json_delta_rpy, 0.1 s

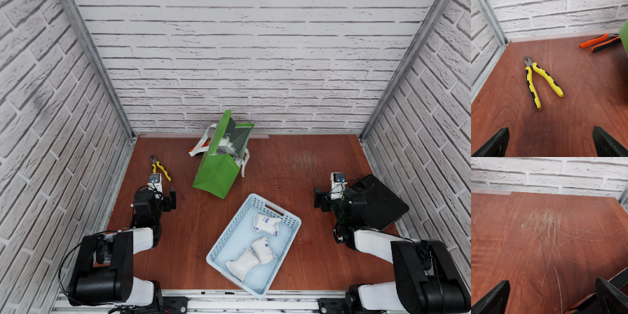R 380 -292 97, 91 3 -42, 6 -100 5, 83. L 378 347 85, 90 11 -42, 7 -99 -12, 82. Camera -103 59 886, 63 0 -78, 1 -100 1

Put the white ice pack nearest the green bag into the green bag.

{"right": {"position": {"x": -6.6, "y": 7.4, "z": 16.5}, "rotation": {"roll": -1.1, "pitch": 0.8, "yaw": 1.4}, "grip": 0.83}, "left": {"position": {"x": -10.7, "y": -12.8, "z": 20.1}, "rotation": {"roll": 2.9, "pitch": -0.4, "yaw": -1.3}, "grip": 0.72}}
